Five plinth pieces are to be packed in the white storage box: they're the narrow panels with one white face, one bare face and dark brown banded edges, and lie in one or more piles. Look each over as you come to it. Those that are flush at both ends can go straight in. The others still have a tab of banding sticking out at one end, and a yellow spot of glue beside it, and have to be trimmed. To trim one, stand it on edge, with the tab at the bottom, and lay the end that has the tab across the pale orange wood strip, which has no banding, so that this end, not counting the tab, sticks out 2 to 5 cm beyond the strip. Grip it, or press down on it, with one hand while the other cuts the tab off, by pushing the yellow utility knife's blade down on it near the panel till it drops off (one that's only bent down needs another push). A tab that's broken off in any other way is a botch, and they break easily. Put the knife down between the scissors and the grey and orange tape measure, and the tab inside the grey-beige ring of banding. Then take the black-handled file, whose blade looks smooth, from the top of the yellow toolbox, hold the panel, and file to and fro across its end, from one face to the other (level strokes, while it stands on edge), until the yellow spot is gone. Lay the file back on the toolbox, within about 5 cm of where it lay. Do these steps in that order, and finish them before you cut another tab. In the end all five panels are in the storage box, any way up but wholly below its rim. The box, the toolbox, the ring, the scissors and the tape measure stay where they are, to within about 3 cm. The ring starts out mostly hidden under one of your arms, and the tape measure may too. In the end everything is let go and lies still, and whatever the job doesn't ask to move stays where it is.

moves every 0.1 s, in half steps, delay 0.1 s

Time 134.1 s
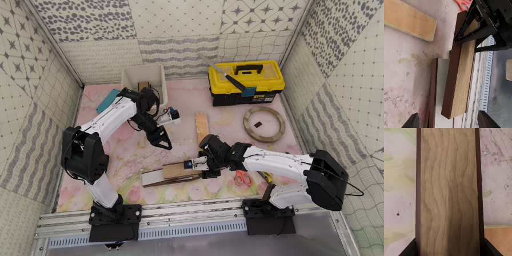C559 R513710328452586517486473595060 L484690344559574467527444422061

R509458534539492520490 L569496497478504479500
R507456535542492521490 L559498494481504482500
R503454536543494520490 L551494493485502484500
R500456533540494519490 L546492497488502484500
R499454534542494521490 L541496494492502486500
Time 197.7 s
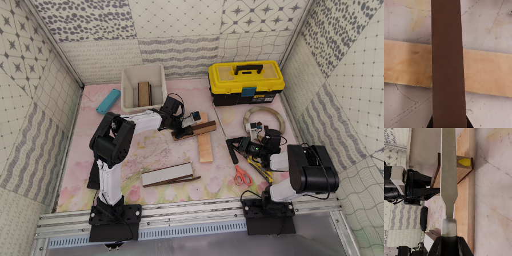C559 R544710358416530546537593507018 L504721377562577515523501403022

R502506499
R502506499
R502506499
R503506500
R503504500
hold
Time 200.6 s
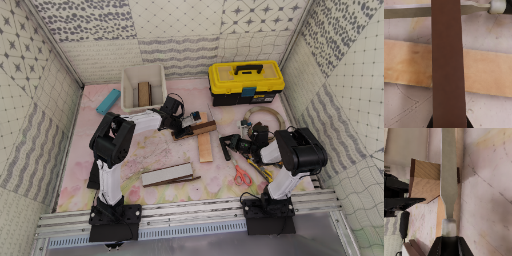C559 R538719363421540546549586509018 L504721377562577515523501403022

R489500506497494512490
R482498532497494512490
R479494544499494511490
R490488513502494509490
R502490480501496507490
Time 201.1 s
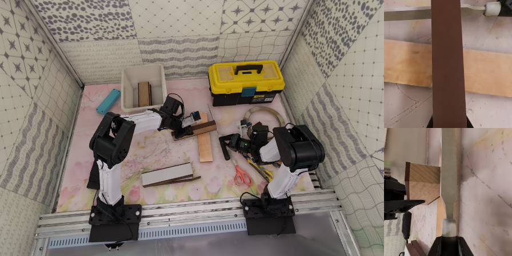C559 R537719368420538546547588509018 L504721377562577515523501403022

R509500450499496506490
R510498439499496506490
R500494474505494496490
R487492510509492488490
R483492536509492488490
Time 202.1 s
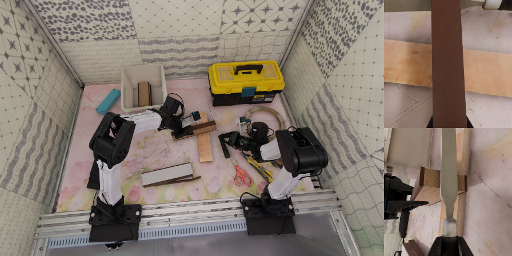C559 R537718366420541545551585513018 L504721377562577515523501403022

R503512468494496505490
R493512501493494513490
R484508528494494515490
R479502542497494512490
R490488513500494510490
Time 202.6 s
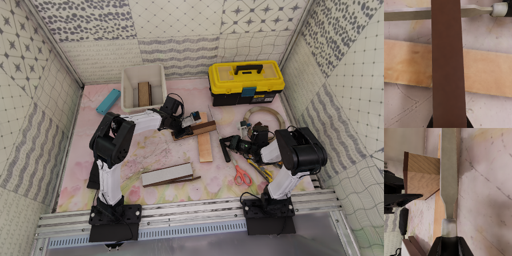C559 R537721366420541543549587509018 L504721377562577515523501403022

R502486483503496508490
R509494453499496506490
R510496441499496506490
R520490461502498503490
R531486481504502499490
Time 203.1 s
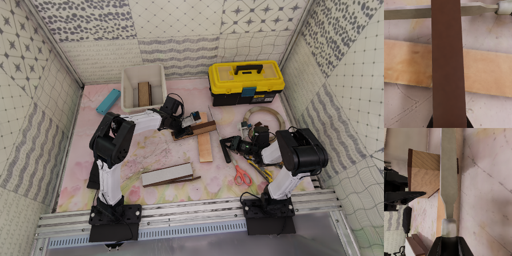C559 R538719362419539543547588509018 L504721377562577515523501403022

R529472498506502498490
R522468498
R512466480
R509464465496494501490
R505480464494494502490
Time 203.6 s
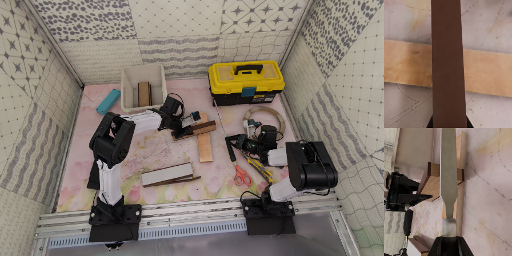C559 R544711362421538548549586512018 L504721377562577515523501403022

R499498470491494502490
R499518476487496503490
R498518481488496501490
R499512486492496503490
R499508488494496502490
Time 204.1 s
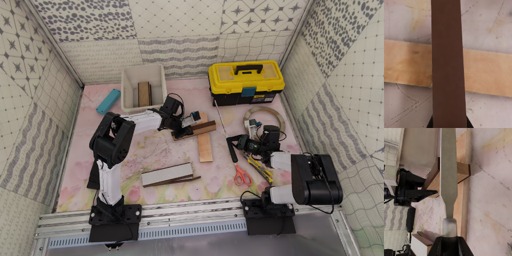C559 R544710360420539546549586511018 L504721377562577515523501403022

R498506491
R499506493
R499504496
R500504497
hold
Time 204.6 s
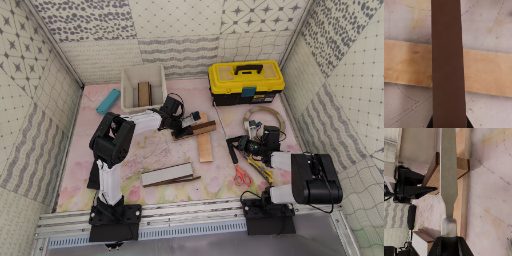C559 R544710359419539544548587510018 L504721377562577515523501403022

hold
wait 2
R508492491
R516484482
R531464471508498497490
R539448462514496495490
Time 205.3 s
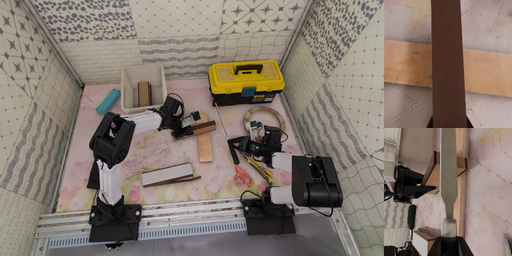C559 R547709357420539546549587510018 L504721377562577515523501403022

R539444472521490484490
R532444485523486477490
R523450500527482469490 L502494499
R521458504529482465490 L502490499
R522464508532482463490 L500478500
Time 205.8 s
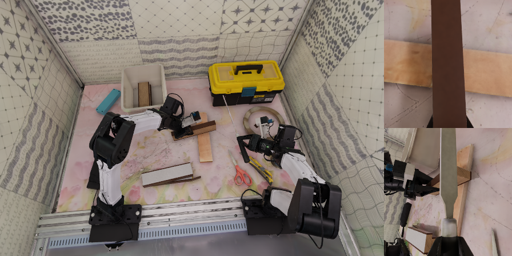C559 R554698356423541549558576527018 L504721377562577515523501403022

R525468516535486460490 L499464498
R528468529537490456490 L500440497499498498490
R528468539536492455490 L501414494499494498490
R529466553534494453490 L505386494499486496490
R526466566532496453490 L512362499504478495490
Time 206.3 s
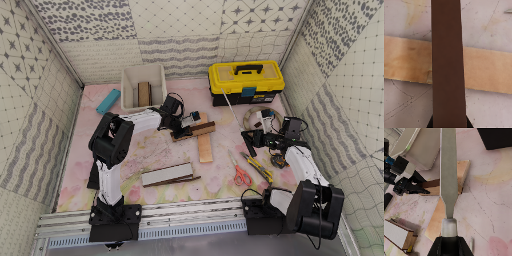C559 R559692362430547553571553546018 L503717375560579512525496403022

R520476555523500462490 L512376503505478494490
R518476562520500461490 L501382512502472496490
R521470572522502460490 L485392519499466498490
R520468571520502464490 L480406520498468501490
R523464568520502464490 L467402533502466499490
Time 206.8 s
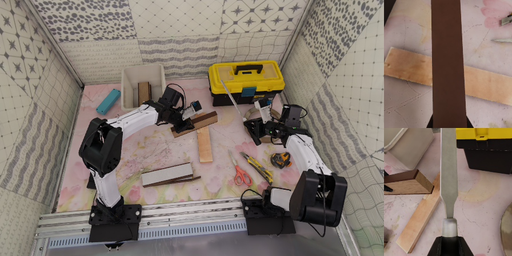C559 R562689373440555558579531553018 L504701375560578519538493408022

R523464566519502462490 L456400542502464499490
R522464567519502462490 L450400549502464499490
R521462562518500461490 L440400557502462499490
R524464557515500461490 L436402558503464498490
R526464553513500462490 L436408555502466499490
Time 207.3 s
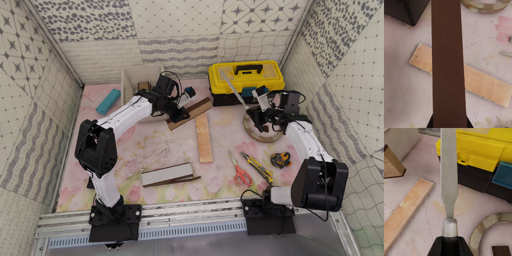C559 R565684385451560562582509556018 L497689383556578527554490416022

R524462550513500462490 L432420556500464500490
R521460547514498459490 L430432560498464501490
R516460543512498463490 L435454556497466502490
R502460552510500467490 L433474560495464504490
R490462559509500473490 L431486561492464503490
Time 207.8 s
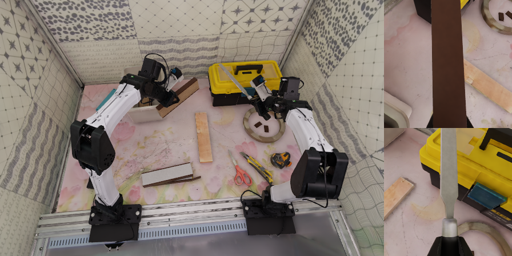C559 R568678394461565566580488559018 L486678394551578536569488429022

R483468556507502477490 L437486559495466504490
R474470561504504482490 L438482561498466501490
R465472565503506488490 L443478557500468503490
R457470574501506492490 L444476559501468502490
R469476555501508494490 L457478546501474502490
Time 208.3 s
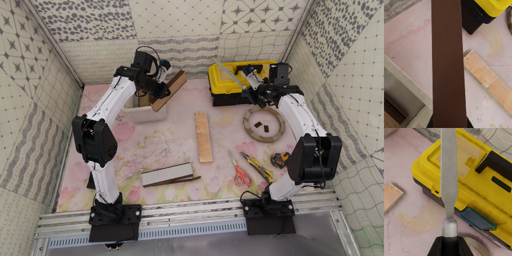C559 R560675406465567565576479562018 L476678404544580541581485443022

R470476556499510496490 L458480543501474502490
R467476559498512497490 L459482545500472503490
R455472573498510497490 L453480554501468502490
R452482575496510495490 L446482560501462502490
R455494573492510493490 L443486560498456501490
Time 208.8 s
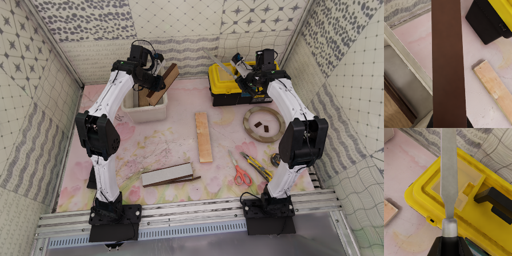C559 R552672419466569564575479562018 L470678413539581545588483456022

R472498552492510493490 L453486547500464503490
R480510543489510493490 L456492542500462503490
R486518534487510493490 L455496537498458501490
R489510529491508492490 L462492532501464502490
R490520520491508492490 L460494536503460500490
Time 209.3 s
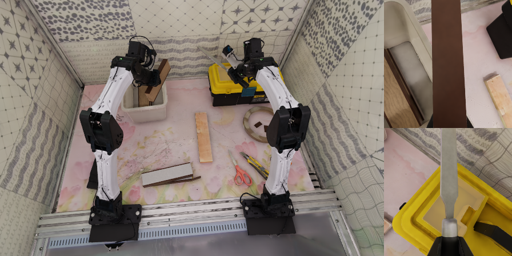C559 R546676430469574560575480563018 L464680420530582548595480475022

R496524511491508492490 L460496534504458502490
R497514510495508494490 L465492533505464504490
R499514508496506495490 L466490534507464502490
R499510506499506496490 L469488535508464501490
R499508508500506497490 L470486533508464501490
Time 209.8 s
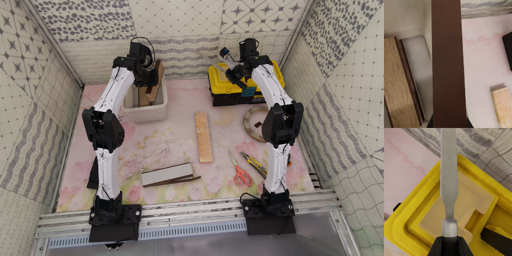C559 R546681431472578556575481564018 L461683421522585548597479492022

R499506508500506497490 L475480532510470503490
R499512508500506497490 L476480531511472504490
R500516510500506497490 L477480528510470503490
R500516510502506496490 L474480525508470504490
R500516510502506496490 L475478527508472504490
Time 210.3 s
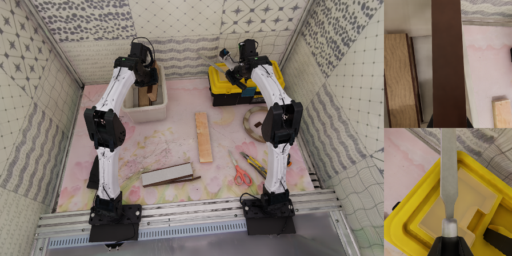C559 R546683431472579555575482564018 L458684424516585551597477506022

R499514511502506496490 L477480523506476505490
R499508511503506498490 L479482516506480505490
R499504511505506496490 L482482509505486506490
R499502511505506496490 L483482508506490508490
R499498511505506496490 L485480509506492508490
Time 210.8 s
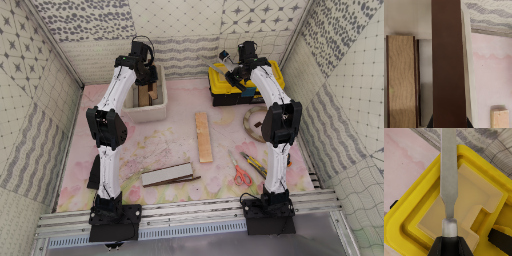C559 R546685431472579555575482564018 L457684426513585551596477513022

R497498510503506498490 L486480511508492507490
R497498510503506498490 L489482509506492505490
R497498510503504498490 L492490506505494504490
R498498507 L495492504
R499498506 L500490503
